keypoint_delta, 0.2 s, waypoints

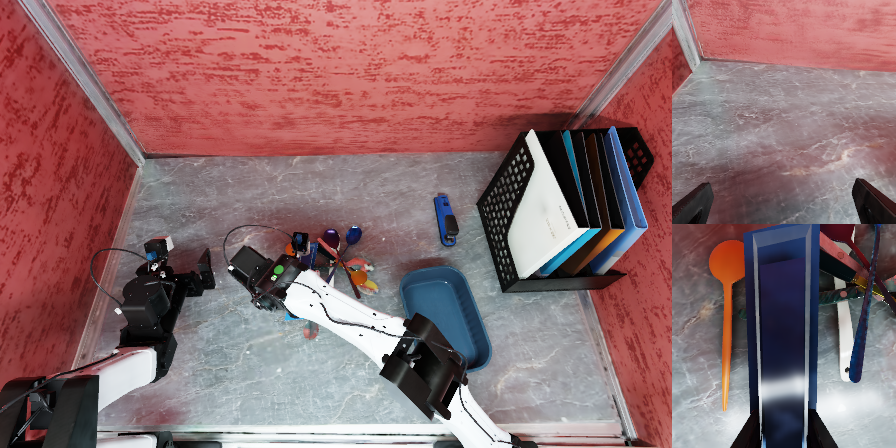R -71 799 275, 10 93 36, 99 -5 -15, 26. L -320 764 337, 0 34 94, 100 -8 3, 90. Camera 871, 1 88 48, 100 -1 0

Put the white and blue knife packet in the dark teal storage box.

R502475498511498498459504506 L500500500
